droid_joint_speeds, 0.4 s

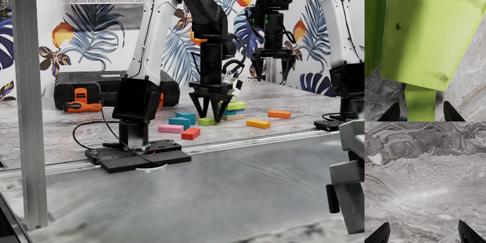R joints -1 110 87 -66 0 13, 363 -312 83, 0 0 -100, -24 -97 0, 81. L joints -57 115 78 -53 0 16, 202 1 22, 0 -1 -100, -95 -30 0, 53. Camera -1104 759 360, 87 -45 -23, -46 -89 0

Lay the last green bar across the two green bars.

[0.00, 0.00, 0.00, 0.00, 0.00, 0.00, 0.11, 0.00, -0.01, -0.01, 0.01, 0.00, 0.02, 0.47]
